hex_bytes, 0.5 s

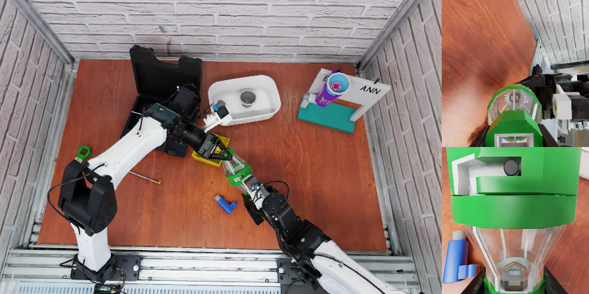R 99 829 154, -42 65 63, 79 -7 61, 44. L 17 747 247, 82 47 -33, 28 -83 -48, 44. Camera 911, 1 94 34, 100 -1 0

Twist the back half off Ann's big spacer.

7F87FC8018017FF801FFF81E7E7806986806486FFF
